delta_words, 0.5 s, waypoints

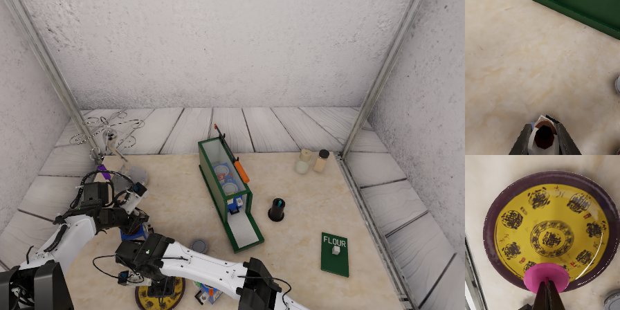R -182 802 236, -5 100 2, -5 -2 100, 3. L -289 750 435, 42 75 51, 79 -2 -61, 23. Camera 863, 1 72 69, 100 -2 0

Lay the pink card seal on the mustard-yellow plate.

R left 5 down 13 tipleft 2 close 3 L left 1 up 2 away 2 tipaway 0 close 23
